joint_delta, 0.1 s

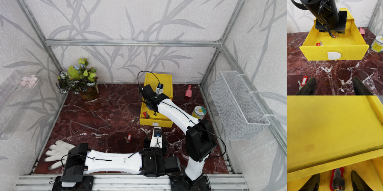R joints 33 103 86 -46 33 44, 414 -150 185, 62 -25 -74, -35 -94 2, 55. L joints -87 115 96 -48 -68 -65, 179 -120 221, 93 -10 -35, -11 -99 -1, 64. Camera -108 -49 898, 63 -1 -78, 0 -100 1

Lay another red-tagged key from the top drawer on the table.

R500500498502499500501 L500500500500500500501
